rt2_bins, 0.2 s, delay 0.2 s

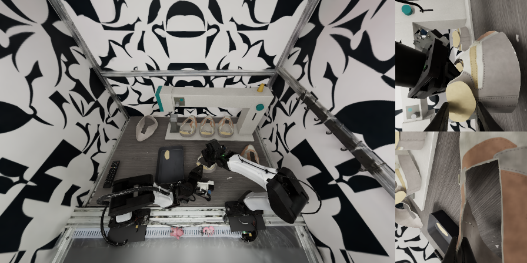R 296 -113 98, 52 35 -78, -70 -35 -62, 5. L 206 -83 107, 84 -53 -12, -7 11 -99, 32. Camera -71 -41 802, 62 -5 -78, -7 -100 1

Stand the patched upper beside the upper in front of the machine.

0 128 128 128 128 127 129 255 128 128 128 129 127 128 195
